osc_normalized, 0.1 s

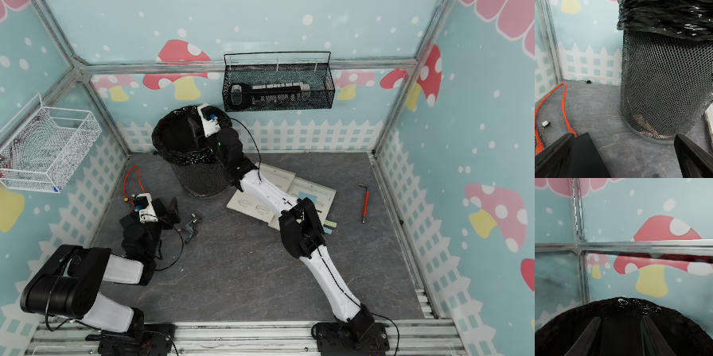R 557 156 347, 75 62 23, 64 -77 0, 33. L 374 290 143, 100 2 -7, 3 -99 10, 93. Camera -115 -62 882, 63 -1 -78, -1 -100 0

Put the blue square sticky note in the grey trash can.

[-0.011, -0.055, 0.018, 0.000, 0.035, -0.011, 0.28, 0.000, 0.000, 0.000, 0.000, 0.000, 0.000, -1.00]
